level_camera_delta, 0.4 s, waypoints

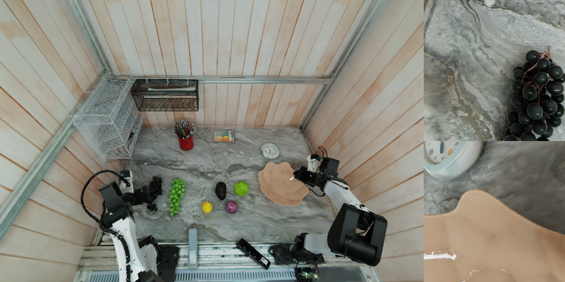R 429 807 437, -22 74 63, 85 46 -24, 0. L -343 759 323, -12 71 70, 98 -1 18, 91. Camera 910, 0 78 63, 100 0 0

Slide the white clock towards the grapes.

R504499613518460452500 L500500500500500500501
